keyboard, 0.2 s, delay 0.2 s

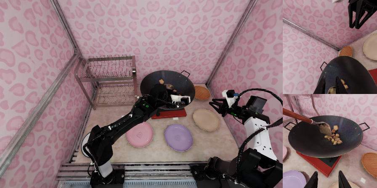R 413 580 430, -62 28 73, 77 2 64, 30. L 207 508 436, 87 17 46, 14 81 -57, 18. Camera 871, -2 75 66, 100 3 0

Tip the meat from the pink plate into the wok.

L> a5 r7 w4 e3 l3 x18
